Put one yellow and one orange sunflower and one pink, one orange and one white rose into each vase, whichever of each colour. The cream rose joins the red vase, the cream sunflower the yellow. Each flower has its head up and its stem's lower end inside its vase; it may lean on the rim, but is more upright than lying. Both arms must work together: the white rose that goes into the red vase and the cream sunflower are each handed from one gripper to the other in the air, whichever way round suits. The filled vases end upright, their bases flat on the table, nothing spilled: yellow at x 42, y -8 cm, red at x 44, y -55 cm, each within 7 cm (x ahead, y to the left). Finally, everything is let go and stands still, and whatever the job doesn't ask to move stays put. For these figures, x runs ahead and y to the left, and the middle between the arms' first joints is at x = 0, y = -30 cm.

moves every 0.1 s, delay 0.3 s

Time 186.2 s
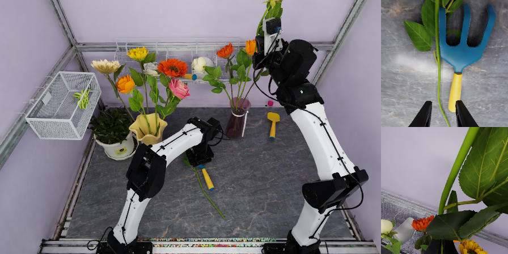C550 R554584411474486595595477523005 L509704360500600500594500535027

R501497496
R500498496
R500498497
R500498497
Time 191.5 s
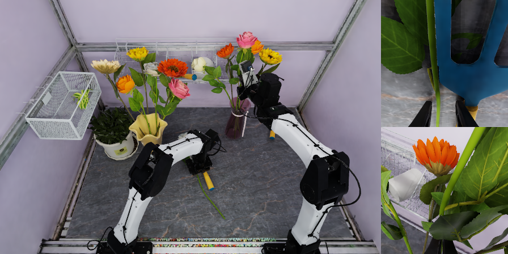C550 R550633425471510595590470531004 L508720359500600501594499534027

R499509504 L499502497
R500502501 L499502498
R500498500 L499502498
R500497500 L499502498
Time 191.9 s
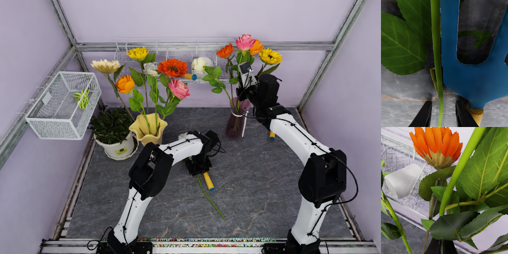C550 R550637426471512595591471531004 L508721359500600500594500534027

L499502498
L499502498
R500505502499499500497 L499501498500501501474
R501509504498499500497 L499502498500501501474
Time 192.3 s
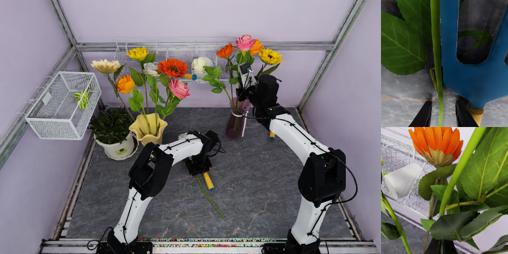C550 R550637427471512595591471531004 L508721359500600500594500534027

R500512505497499500497 L498502498499501501491
R500514506496500500497 L498502498
R500513505496500500497 L498501498
R500511505497500501497 L498501498
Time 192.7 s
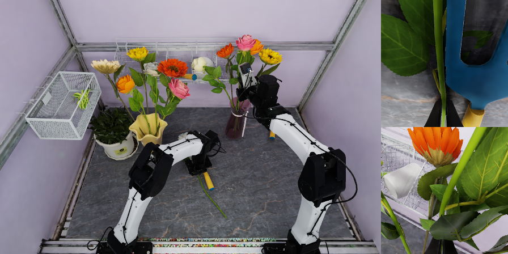C550 R550637427471512595591472532004 L508721359500600500594500534004

R500510505497499501497 L498501498
R499511505497499501497 L498501498
R498508504 L498501498
R498505502 L498501498
